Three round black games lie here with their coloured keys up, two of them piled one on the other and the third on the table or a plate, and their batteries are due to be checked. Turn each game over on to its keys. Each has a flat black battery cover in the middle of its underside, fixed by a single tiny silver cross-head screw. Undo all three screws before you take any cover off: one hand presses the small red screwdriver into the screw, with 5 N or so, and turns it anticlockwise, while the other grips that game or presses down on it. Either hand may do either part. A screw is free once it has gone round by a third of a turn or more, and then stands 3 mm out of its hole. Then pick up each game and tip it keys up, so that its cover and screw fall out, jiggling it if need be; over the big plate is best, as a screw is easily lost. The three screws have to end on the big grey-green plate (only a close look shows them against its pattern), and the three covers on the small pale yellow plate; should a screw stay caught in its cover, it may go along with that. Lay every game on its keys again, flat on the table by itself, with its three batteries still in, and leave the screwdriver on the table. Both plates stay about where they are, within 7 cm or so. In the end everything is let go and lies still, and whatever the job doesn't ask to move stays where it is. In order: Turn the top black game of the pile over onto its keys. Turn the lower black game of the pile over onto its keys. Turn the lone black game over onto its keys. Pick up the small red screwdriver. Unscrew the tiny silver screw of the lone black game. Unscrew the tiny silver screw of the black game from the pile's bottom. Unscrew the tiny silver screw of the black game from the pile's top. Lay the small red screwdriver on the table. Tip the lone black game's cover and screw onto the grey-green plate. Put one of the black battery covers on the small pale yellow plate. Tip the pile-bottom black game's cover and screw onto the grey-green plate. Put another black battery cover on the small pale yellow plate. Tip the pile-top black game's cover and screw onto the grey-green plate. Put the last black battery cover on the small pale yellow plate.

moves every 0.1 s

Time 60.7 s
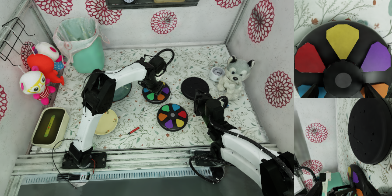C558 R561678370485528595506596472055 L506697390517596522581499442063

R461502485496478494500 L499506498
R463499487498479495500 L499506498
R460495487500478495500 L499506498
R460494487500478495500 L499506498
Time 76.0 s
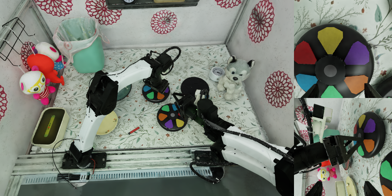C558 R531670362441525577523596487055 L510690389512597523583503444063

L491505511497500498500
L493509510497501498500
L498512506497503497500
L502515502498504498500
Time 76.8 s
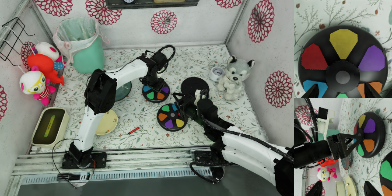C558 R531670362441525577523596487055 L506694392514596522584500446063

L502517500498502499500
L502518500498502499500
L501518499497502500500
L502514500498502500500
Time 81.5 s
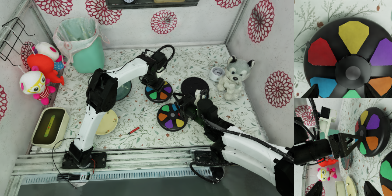C558 R531670362441525577523596487055 L506694393514597518583498444063

L502486502503499498500
L501488501
L501488501
L501488501
L501489501
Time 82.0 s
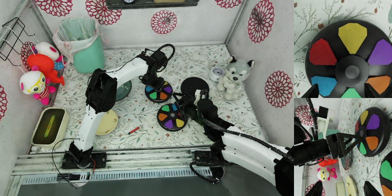C558 R531670362441525577523596487055 L506693393515597519583498444063

L500493501
L500498501
hold
L500503500
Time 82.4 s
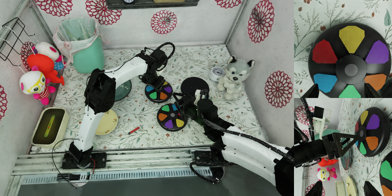C558 R531670362441525577523596487055 L506691393516597520583498445063

L500503500
L500503500
L500502500
L500503500
L500503500
L500503500
L500502500
L499503500
L499502500
L506505499501501502500
L512507498501501504500
L512506498501500504500
L510510499501500503500
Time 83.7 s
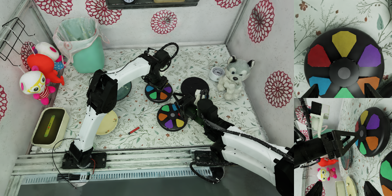C558 R531670362441525577523596487055 L510690392515596523582501443063

L503516499499499504500
L499520500499499504500
L499523501498498504500
L498523502498499503500
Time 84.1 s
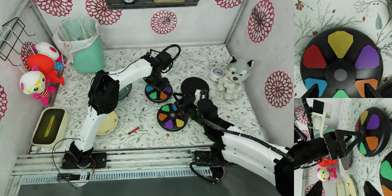C558 R531670362441525577523596487055 L511691392514596524582502443063

L497524502498499502500
L497521501
L498521501
L499519501
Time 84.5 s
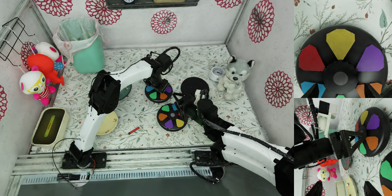C558 R531670362441525577523596487055 L511694392514596524583502444063

L499518501
L498516501
L499513501
L499513501
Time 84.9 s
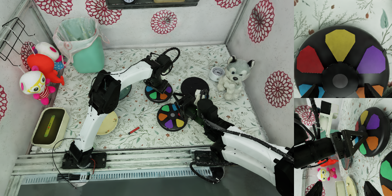C558 R531670362441525577523596487055 L511695392514596524583502444063

L498513501498499502500
L498513501498499502500
L498512500
L499507500
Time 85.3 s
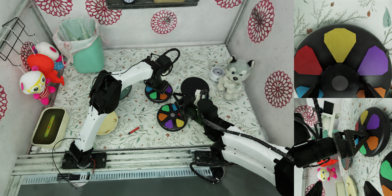C558 R531670362441525577523596487055 L511697392513596523583502444063

L499507500
L499507500
L499507500499500502466
L499506500499500502466
L498508498498500502482
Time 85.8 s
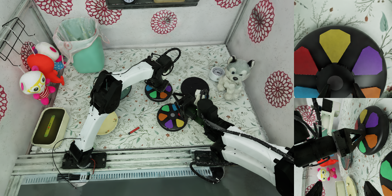C558 R531670362441525577523596487055 L512696393514596524583502444030

L495508496498500503500
L494508496498500503500
L494508496498500503500
L494508496498500503500
L494508496498500503500
L494508496498500503500
L494508496498500503500
L494508496498500502500
L494508496498500503500
L494508496498500503500
L494508496498500503500
L494508496498500502534
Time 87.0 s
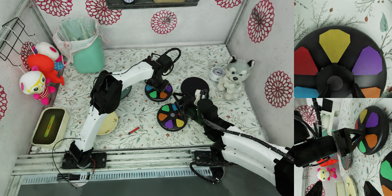C558 R531670362441525577523596487055 L513696393514596525583502444038

L494508496498500503534
L493508496497500503517
L492507495497500503500
L493507496497500503500
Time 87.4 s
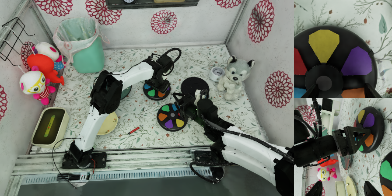C558 R531670362441525577523596487055 L513697393515596525583502444063

L493507496497500503500
L493499496497500503500
L493491496497500503500
L493484496497500503500
L493478496498500502500
L495478496
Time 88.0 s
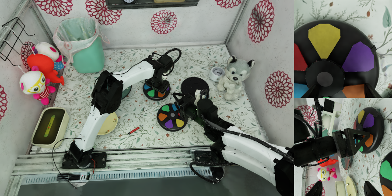C558 R531670362441525577523596487055 L511697391510597522583504444063

L498478499
L501478503502500497500
L503478504502500497500
L504477505503500496500
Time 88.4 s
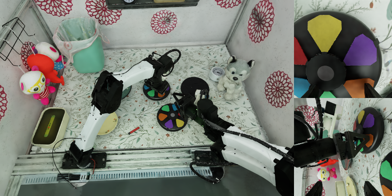C558 R531670362441525577523596487055 L510696390508598520582504444063

L505477506503500496500
L504480505503500496500
L503483503503500497500
L501488502502500497500
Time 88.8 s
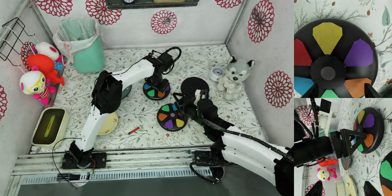C558 R531670362441525577523596487055 L511694392509597521583504444063

L501489501
L501489501
L502490500
L502494499
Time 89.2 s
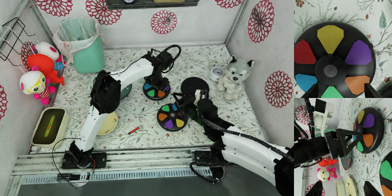C558 R531670362441525577523596487055 L511691392511597523583504444063

L502499499
L501503499
L501504499
L501504499
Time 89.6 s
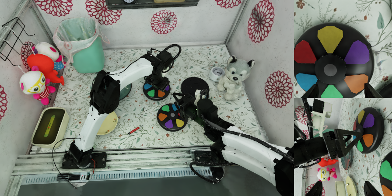C558 R531670362441525577523596487055 L511691392512597523583503444063

L501503500
L500503500
L500503499
L500503499
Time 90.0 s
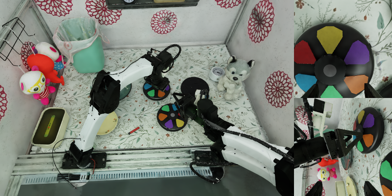C558 R531670362441525577523596487055 L511691392512597523583503444063

hold
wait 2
L496502506499500499500
L492504512498500498500
L492504512
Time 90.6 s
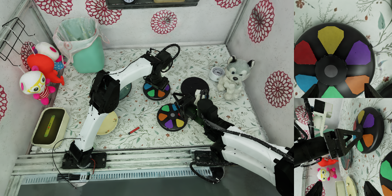C558 R531670362441525577523596487055 L510691393513597522583501445063

L492507513
L495511510498501499500
L499514506
L499517504
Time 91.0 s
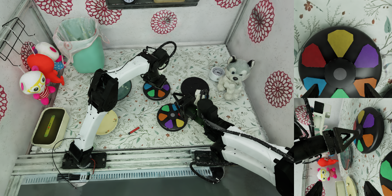C558 R531670362441525577523596487055 L508691396515596522584499445063

L499521503
L499523501
L498521501
L498522502
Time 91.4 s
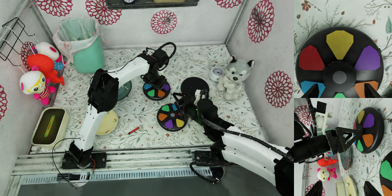C558 R531670362441525577523596487055 L508693396516596522583499445063

L498523501
L498522501
L498520501
L498517501
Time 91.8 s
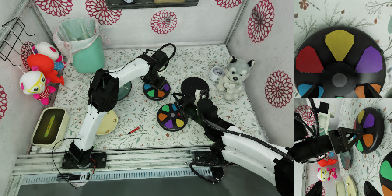C558 R531670362441525577523596487055 L509695396516596522583498445063

L498517501
L497517500498501502500
L497515500
L497509500
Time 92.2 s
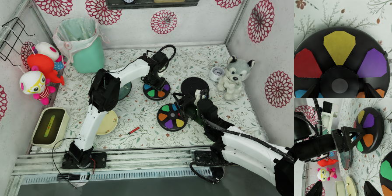C558 R531670362441525577523596487055 L509697397516596522583499444063

L497507499
L497506498
L497505497
L498505497
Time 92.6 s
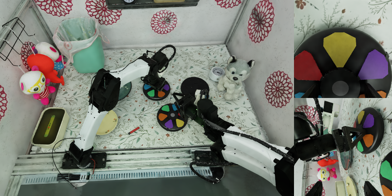C558 R531670362441525577523596487055 L509697397516596522583499444063

L498505497498500501466
L497504497498500501466
L498504497498500501479
L498504497498500501479
L498504497498500501479
L498504497
L498504497
L499504497
L499504498
L499503498
L499503498
L499503498
L499503498
L499499498
L499495498
L499491498
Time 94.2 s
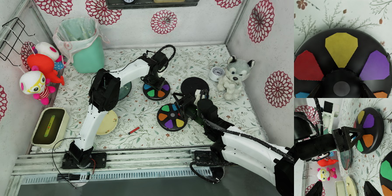C558 R531670362441525577523596487055 L508698397516596522583499444052

L499487498
L499482498
L499476498
L499469499
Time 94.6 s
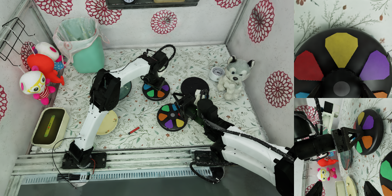C558 R531670362441525577523596487055 L508697396514597518583499444052

L501462501
L502457503504500498490
L505453507506500496490
L506458509507500496490
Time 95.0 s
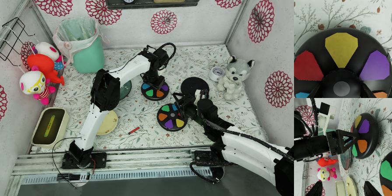C558 R531670362441525577523596487055 L507692394511598514583498444052

L507464509507500496490
L506472509507500496490
L506475508507500496490
L507474509508500495490
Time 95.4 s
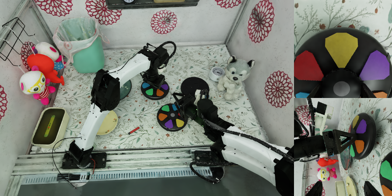C558 R531670362441525577523596487055 L506691394511599513583499444051

L507473510508500495490
L507474510508500495490
L507475510508500495490
L505479508507500496490
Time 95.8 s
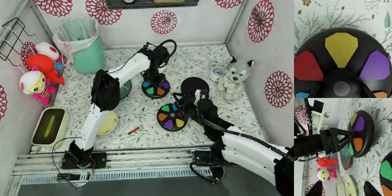C558 R531670362441525577523596487055 L507689395513598516583498444051

L503482505505500497490
L502484503504500498490
L501489502503500499490
L501496501
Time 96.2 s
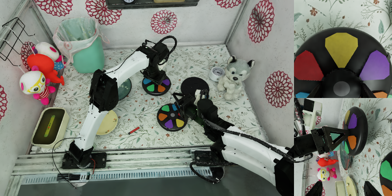C558 R531670362441525577523596487055 L508684397515597520583499444051

hold
L501503499
L501503499
L500503499
L500503499
L500503499
L500503499
L499503500
L500503500
L500503499
L500503499
L499503500
L501499494498501498490
L503496488497502495490
L506488477495504490490
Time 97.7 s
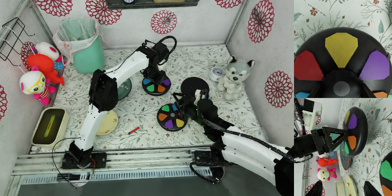C558 R531670362441525577523596487055 L508685396515597519583498444051

L508479468493506485490
L512468466494507482490
L516464467495508480490
L516471472496508482490
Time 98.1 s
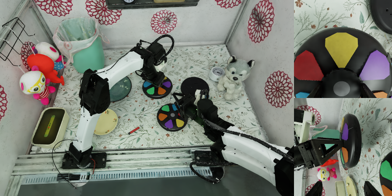C558 R531670362441525577523596487055 L508678387528595513579485441051

L514481475495507485490
L511491483496506490490
L509495488497504493490
L507496492498503495490
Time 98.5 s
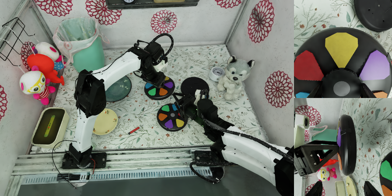C558 R531670362441525577523596487055 L510676384535593510576478439051

L506495493499503495490
L505495493499502496490
L505495493499502496490
L504495494499502496490
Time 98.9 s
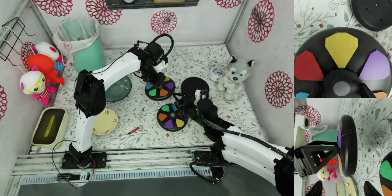C558 R531670362441525577523596487055 L510676383537593508575476438051

L504495496499501497490
L502497498
hold
hold
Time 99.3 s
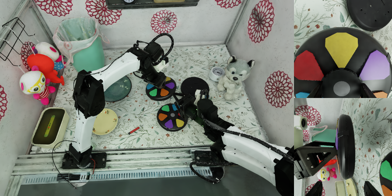C558 R531670362441525577523596487055 L511675382539592507574474438051

hold
hold
R498501503500500500516
R497503505501500500516
